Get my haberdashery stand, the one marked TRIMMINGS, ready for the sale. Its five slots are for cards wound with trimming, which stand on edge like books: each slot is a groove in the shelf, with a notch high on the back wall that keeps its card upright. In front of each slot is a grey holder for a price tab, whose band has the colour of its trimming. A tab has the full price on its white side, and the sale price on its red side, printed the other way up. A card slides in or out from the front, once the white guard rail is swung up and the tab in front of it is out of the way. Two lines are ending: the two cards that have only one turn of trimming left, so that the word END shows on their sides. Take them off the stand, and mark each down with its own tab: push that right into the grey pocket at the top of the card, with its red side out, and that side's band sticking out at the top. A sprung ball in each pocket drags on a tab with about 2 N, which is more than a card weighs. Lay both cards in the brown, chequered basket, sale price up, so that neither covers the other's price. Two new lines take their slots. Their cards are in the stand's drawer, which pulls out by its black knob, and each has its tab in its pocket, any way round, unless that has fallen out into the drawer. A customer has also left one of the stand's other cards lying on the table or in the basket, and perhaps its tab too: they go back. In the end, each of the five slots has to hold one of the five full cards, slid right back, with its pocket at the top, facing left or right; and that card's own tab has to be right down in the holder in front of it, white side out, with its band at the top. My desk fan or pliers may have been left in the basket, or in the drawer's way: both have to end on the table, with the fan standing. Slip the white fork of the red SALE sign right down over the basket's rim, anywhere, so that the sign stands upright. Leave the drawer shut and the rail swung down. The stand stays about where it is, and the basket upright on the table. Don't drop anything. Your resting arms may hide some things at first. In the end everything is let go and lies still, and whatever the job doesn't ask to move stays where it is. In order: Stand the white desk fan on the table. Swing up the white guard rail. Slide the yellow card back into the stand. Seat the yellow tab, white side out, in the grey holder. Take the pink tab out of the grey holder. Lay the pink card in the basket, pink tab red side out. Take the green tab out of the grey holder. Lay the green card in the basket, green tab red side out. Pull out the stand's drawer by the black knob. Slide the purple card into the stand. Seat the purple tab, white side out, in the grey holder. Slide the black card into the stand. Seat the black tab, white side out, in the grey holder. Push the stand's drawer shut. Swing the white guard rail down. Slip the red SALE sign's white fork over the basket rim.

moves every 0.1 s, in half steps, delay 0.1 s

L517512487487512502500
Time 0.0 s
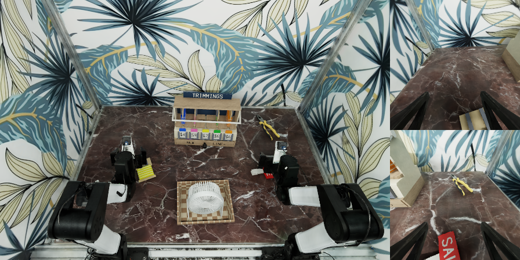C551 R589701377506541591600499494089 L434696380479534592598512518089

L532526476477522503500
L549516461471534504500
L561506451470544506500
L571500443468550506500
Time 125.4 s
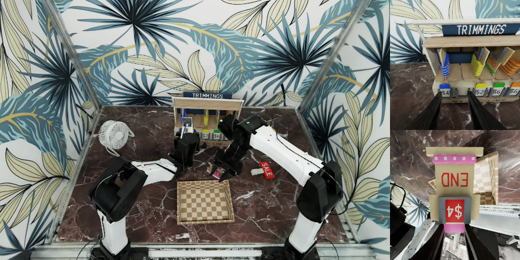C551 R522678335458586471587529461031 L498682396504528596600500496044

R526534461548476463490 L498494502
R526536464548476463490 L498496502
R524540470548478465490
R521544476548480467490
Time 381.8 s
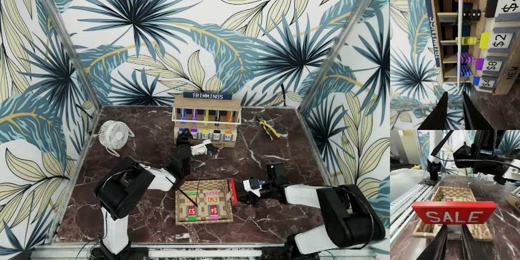C551 R539697328402519492490494599021 L495679392505505600500600495024

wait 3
R502502500497502495490
R504496501492504488490
R508492500490506482490
R508484500491506484490
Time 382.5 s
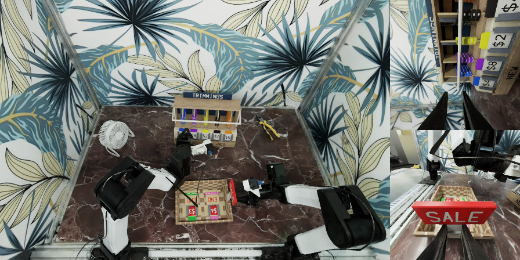C551 R540698327403523492492498600021 L495679392505505600500600495024

R504478503498502491490
R502482502
R499484504
R499484506
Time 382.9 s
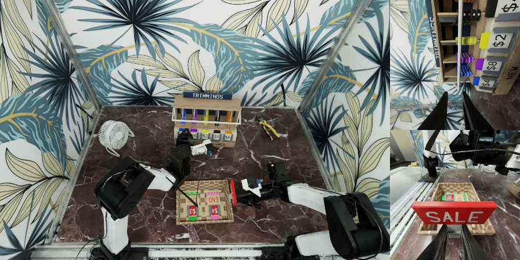C551 R541698327405529494494503600021 L495679392505505600500600495024

R497484505505498503490
R496482507505498503490
R497484505505498505490
R499484506507498506490
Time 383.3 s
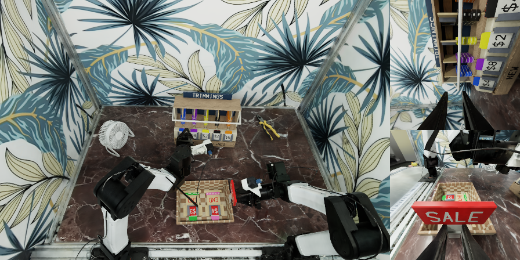C551 R541697327405530493494504600021 L495679392505505600500600495024

R497486504507498506490
R497488504505498505490
R498490502
R498492502
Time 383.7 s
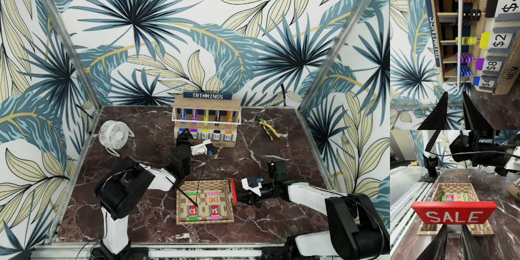C551 R540697327405530494494501600021 L495679392505505600500600495024

R498494500
R500496500
hold
hold
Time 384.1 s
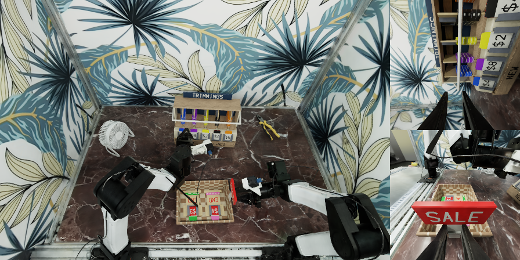C551 R540696328404528493493500600021 L495679392505505600500600495024

hold
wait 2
R500504502
R500508502500500500490
R500514502502500500490
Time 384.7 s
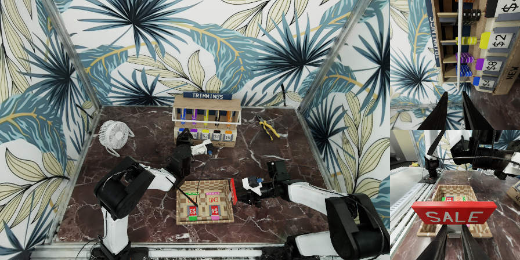C551 R540696328404528493493500600021 L495679392505505600500600495024

R500518502
R500522500
R500526498
R501524494
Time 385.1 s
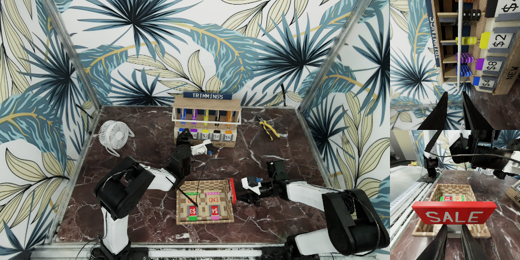C551 R540697329404527493493498600021 L495679392505505600500600495024

R502524490
R502524488
R502528488
R503534486495502497490
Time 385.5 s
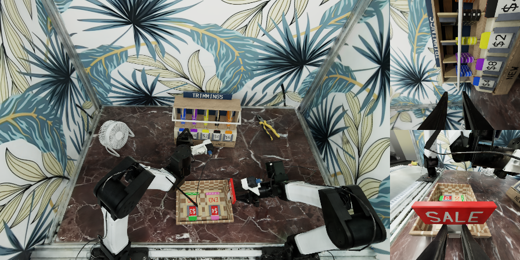C551 R540699329404526493492497600021 L495679392505505600500600495024

R503536484491502494490
R505530487491502494490
R504520493495504495490
R504518493497504495490
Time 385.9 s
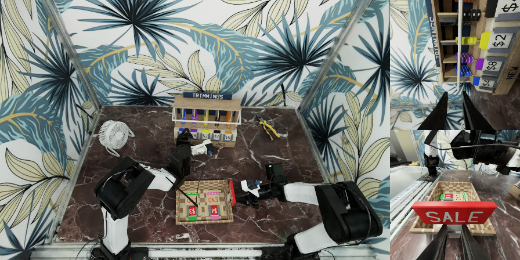C551 R540701328404526492492499600021 L495679392505505600500600495024

R504516493497502495490
R504516493495502495490
R504516493495502493490
R504514493495502495490
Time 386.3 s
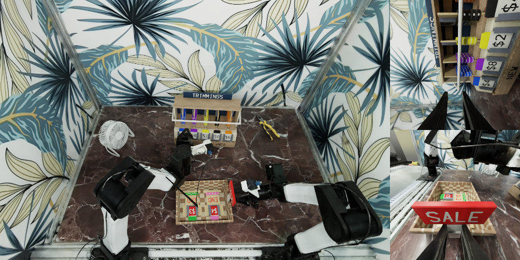C551 R540702328404526493492498600021 L495679392505505600500600495024

R503514495495502495490
R503510496497502495490
R501508496
R502508498
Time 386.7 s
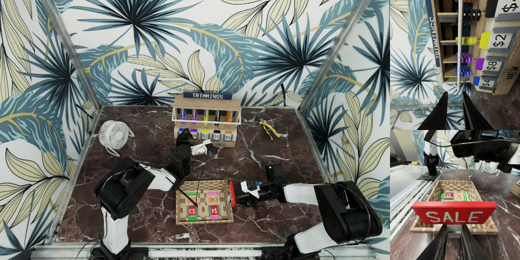C551 R540702328404527493492499600021 L495679392505505600500600495024

R502504498
R502504498
R500504498
R500504500
R502504500
R502504500
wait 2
R500502498498500500520
R500502500498500500520
